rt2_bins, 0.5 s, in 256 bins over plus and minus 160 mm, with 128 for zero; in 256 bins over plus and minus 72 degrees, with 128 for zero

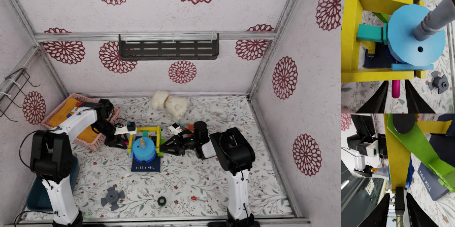R 317 -32 122, -20 98 -3, 5 -3 -100, 33. L 348 152 117, -11 -51 -85, -99 0 14, 33. Camera -136 -55 900, 65 -1 -76, -2 -100 0

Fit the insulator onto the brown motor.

0 129 105 128 124 128 127 124 131 149 149 130 128 130 126
